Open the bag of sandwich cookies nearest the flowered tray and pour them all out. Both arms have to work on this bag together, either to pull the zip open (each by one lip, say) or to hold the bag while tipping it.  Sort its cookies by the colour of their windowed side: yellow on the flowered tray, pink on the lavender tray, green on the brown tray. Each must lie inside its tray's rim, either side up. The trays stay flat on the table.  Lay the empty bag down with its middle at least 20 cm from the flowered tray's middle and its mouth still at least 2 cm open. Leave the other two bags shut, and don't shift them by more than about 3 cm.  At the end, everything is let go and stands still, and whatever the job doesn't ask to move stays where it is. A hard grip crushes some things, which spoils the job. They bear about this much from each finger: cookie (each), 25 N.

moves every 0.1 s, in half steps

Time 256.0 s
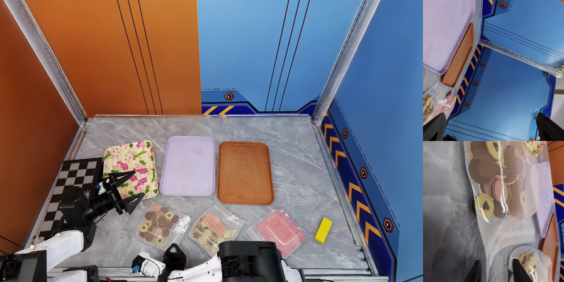C550 R468710314488556582525422557032 L438678355578507562484406530094

R508516511498498494500
R509514508498500494500
R512514509498500494500
R513514508498500494500
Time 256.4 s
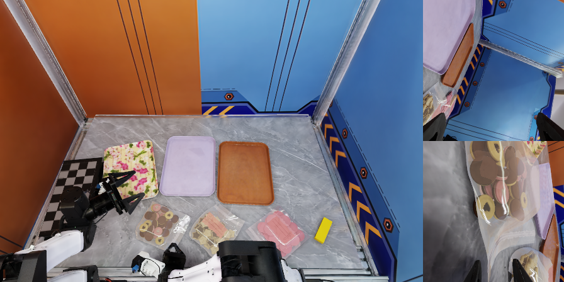C550 R468710314487556582525422557032 L438678355578507562484406530094

R513514508498500494500
R512512506498500494500
R507506502
R502504499
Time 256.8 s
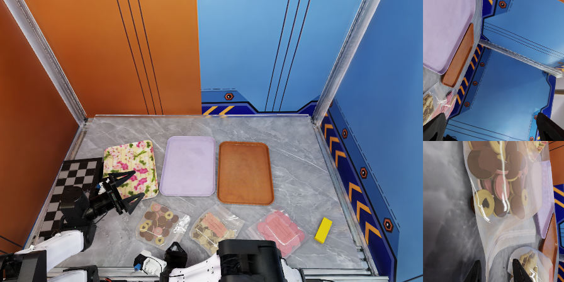C550 R469711315488556582523421557032 L438678355578507562484406530094

R502504499
R502504499
hold
hold
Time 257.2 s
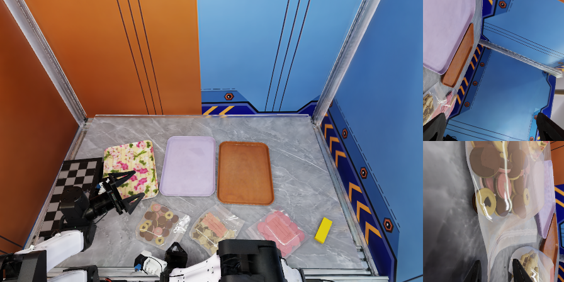C550 R470712315489557582523422558032 L438678355578507562484406530094

hold
hold
hold
R498504497500500500482
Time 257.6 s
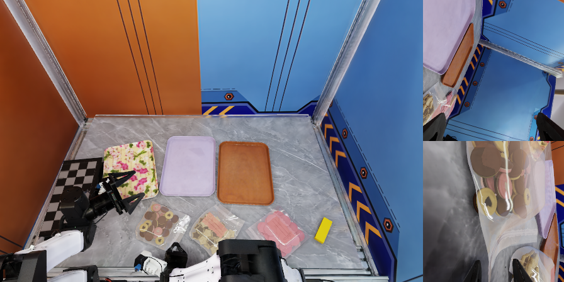C550 R470712315489557581523422558028 L438678355578507562484406530094

R497508492498498501482
R498508494498498501490
R498504494
R496500495
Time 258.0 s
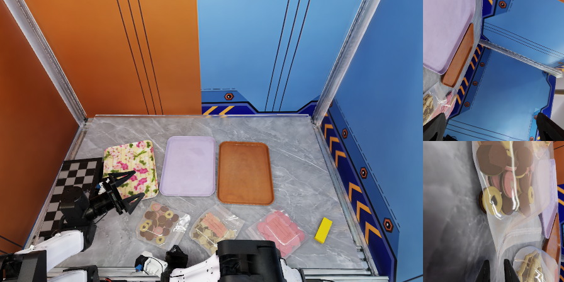C550 R470713315489558581523422559015 L438678355578507562484406530094

R496498495
R496498495
R496498495
R498498497
hold
R499498498500500500486
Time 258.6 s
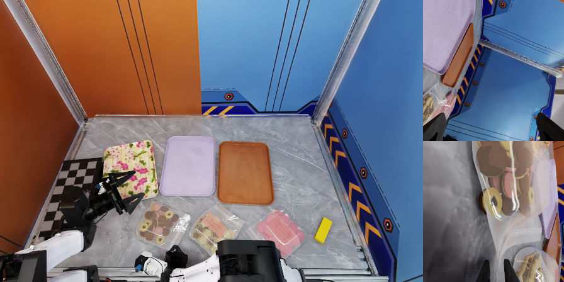C550 R470713315488557581523422558012 L438678355578507562484406530094

R499498498500500500486
R499500498500500500492
R498502497498500501493
R498502497497500502493
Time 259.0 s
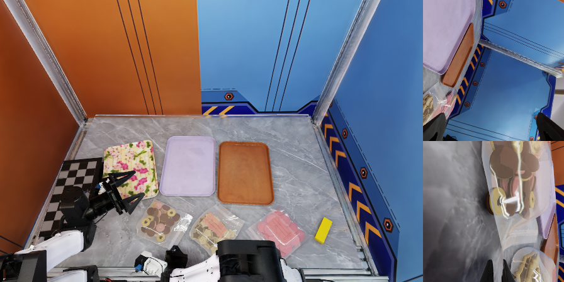C550 R470713315488556582522421558008 L438678355578507562484406530094

R498502497
R498502497
R498502497
R498502497
R498502497
R498502497
hold
R500496497
R500490497499500498493
R504478495498496497493
R504466495496494495493
R508454494496492495493
R508446494497492492493
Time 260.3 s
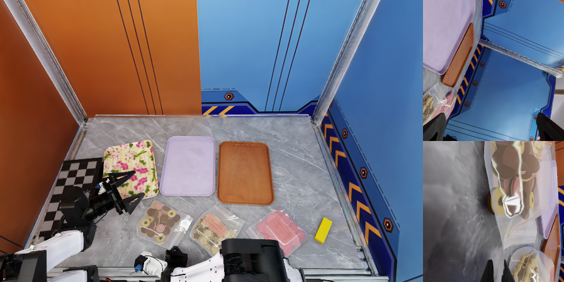C550 R470711314488560579521424561008 L438678355578507562484406530094

R509448498500492493493
R508452501505492494493
R504458502506494495494
R504464505508496497494
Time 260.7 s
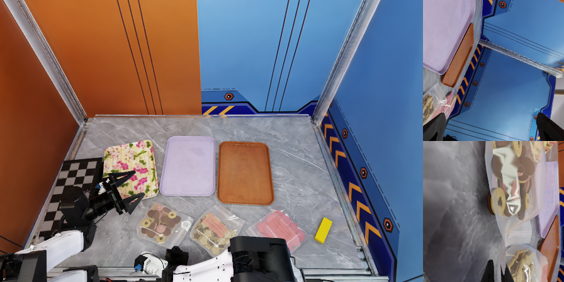C550 R471708313487562577518425563007 L438678355578507562484406530094

R502470506508496497494
R501470504508496497494
R501470504508496497494
R501470504508496497494
R501472504509496498494
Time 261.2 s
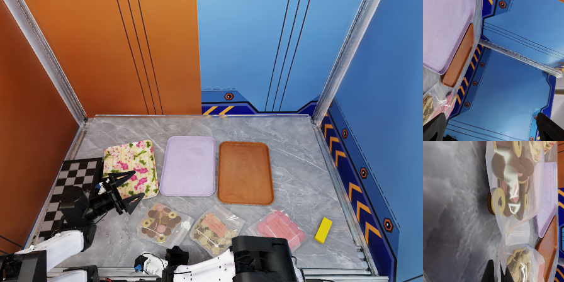C550 R471707313487562577517424563006 L438678355578507562484406530094

R499478506507498500494
R496484505506500501495
R496490505506500501495
R496492505505500504495
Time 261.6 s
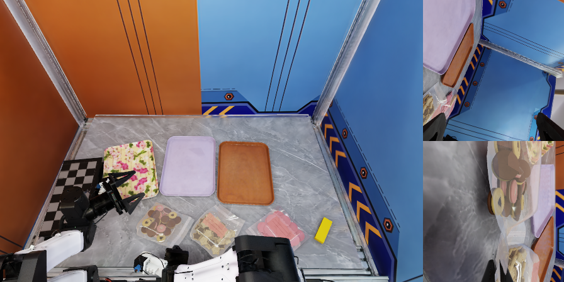C550 R471705313487562578515424563006 L438678355578507562484406530094

R496494505505502504495
R498494504505502504495
R498496504
R498496504
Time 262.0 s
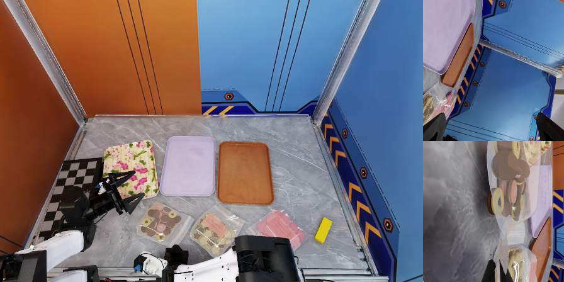C550 R471704314487560579514423562006 L438678355578507562484406530094

hold
hold
hold
hold
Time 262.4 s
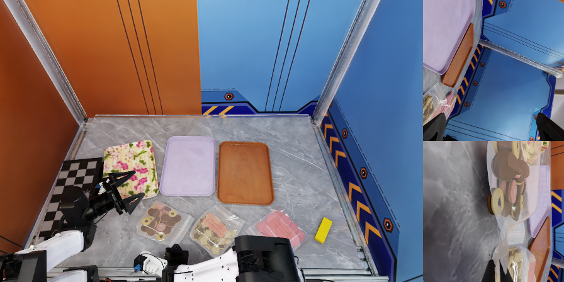C550 R471704314487560579515422561006 L438678355578507562484406530094

hold
hold
R502500499502498499495
R503498498505496496495
R510494493512494493495
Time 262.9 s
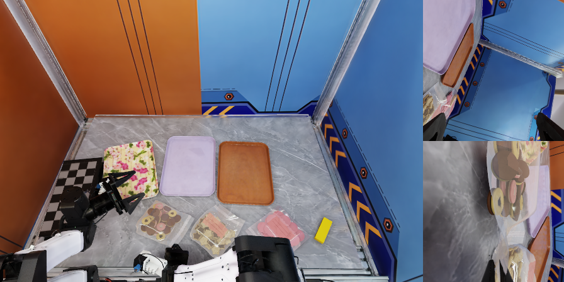C550 R471704314487559580516422560006 L438678355578507562484406530094

R513492488520490487495
R521492484525488484495
R529492489527488480495
R531494492529488476495
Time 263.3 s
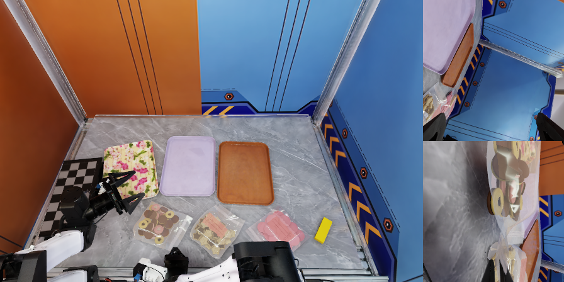C550 R472701311484550585511416552006 L438678355578507562484406530094

R531492495529488476495
R528494497526490478495
R527498500522492479495
R522500503516496481495
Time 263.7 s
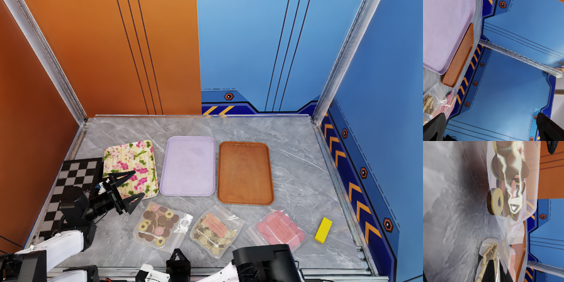C550 R473699309482542589505410544006 L438678355578507562484406530094

R521504504511498482495
R518508504508498484495
R517510502506498485495
R514510502505498486495
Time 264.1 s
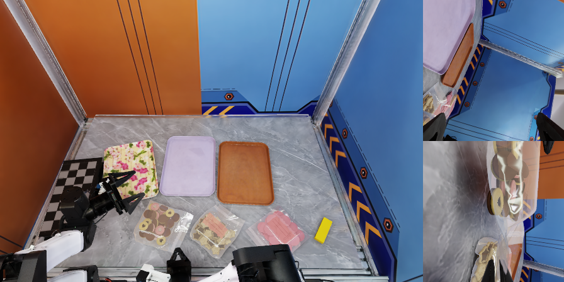C550 R474698310482540590504409542006 L438678355578507562484406530094

R514512502505498486495
R513512500503498488495
R511512502502498489495
R507510500501498492495
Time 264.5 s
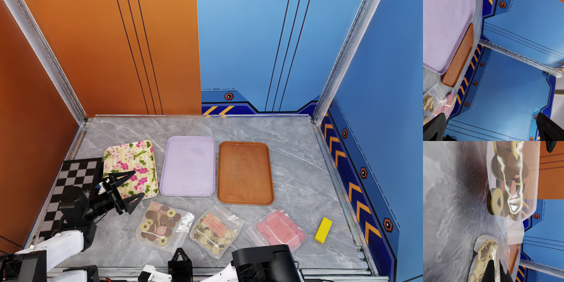C550 R475699310483540590499408540006 L438678355578507562484406530094

R504506499
R502504499
hold
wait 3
R507494502498498501495
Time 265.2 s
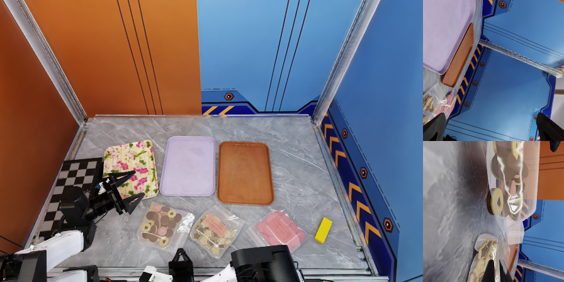C550 R476700310484540590497408540006 L438678355578507562484406530094

R515488506497494500495
R530472510494488499495
R535450514491484504495
R535434517487480510495
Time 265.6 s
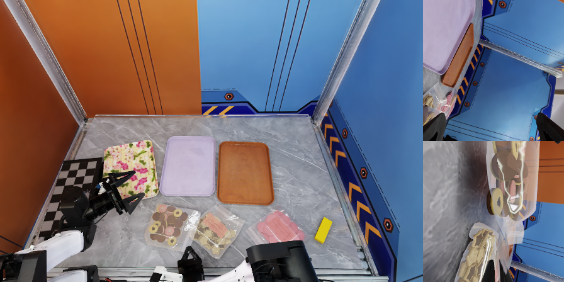C550 R483697311480540589489409539006 L438678355578507562484406530094

R533438518484478509495
R530446537481476504495
R525450554477474499495
R516450575473470500495
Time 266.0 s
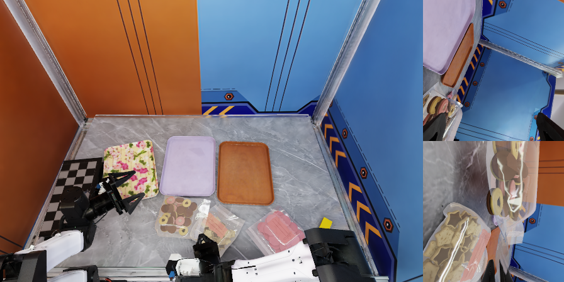C550 R493689319475547585485412544006 L438678355578507562484406530094

R504446586471466501495
R490448587471462501495
R476448582472458503495
R455448581476458508495
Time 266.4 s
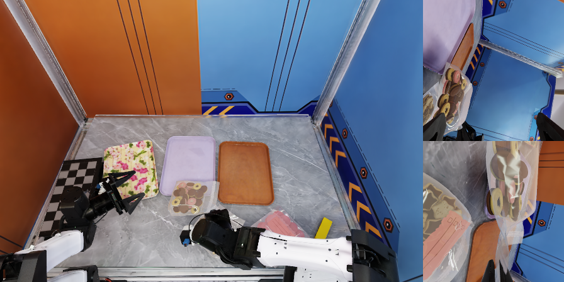C550 R501686337476560576477420556005 L438678355578507562484406530094

R436434585479460516495
R424424596481464522495
R423428604481466522495
R430432594483470520495
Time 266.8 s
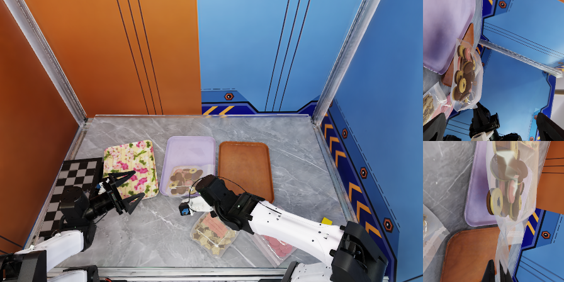C550 R498680355472568568474427563005 L438678355578507562484406530094

R436436582484472519495
R445446546490474520495
R454454522494478519495
R461462501499480518495
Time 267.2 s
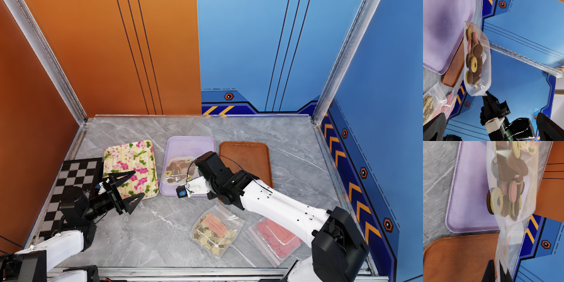C550 R495678363469572562471431566005 L438678355578507562484406530094

R463462500500484520495
R464458505503486520495
R464456509504488522495
R464454509504490522496
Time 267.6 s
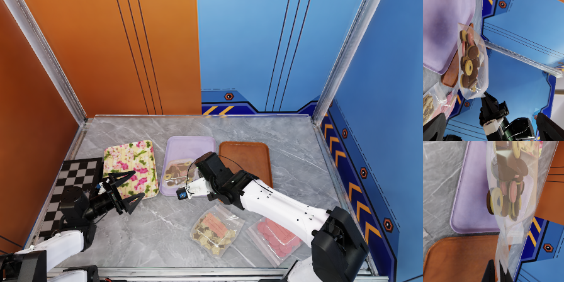C550 R494678363469574560469432567005 L438678355578507562484406530094

R464454509504490522496
R469458508506490521495
R475470506505492516496
R484482502503494510496
